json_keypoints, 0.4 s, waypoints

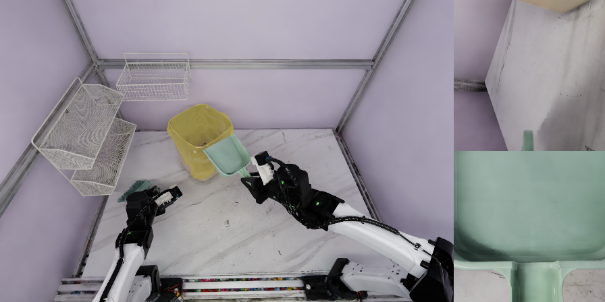R 274 -13 259, 63 66 -41, 66 -73 -16, 24. L 302 315 142, 90 3 -43, -39 -38 -84, 8. Camera -128 71 893, 63 -2 -77, -2 -100 1
{"right": {"points": [198.7, -92.9, 308.5, 259.2, 2.8, 262.9, 288.6, -29.5, 255.7]}, "left": {"points": [194.0, 312.1, 193.6, 296.8, 309.9, 130.0, 307.7, 320.5, 153.4]}}

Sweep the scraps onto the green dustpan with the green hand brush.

{"right": {"points": [187.7, -103.8, 270.2, 252.0, -20.7, 211.4, 265.6, -35.2, 209.4]}, "left": {"points": [194.1, 312.1, 193.7, 298.4, 311.4, 133.5, 306.2, 319.0, 150.3]}}
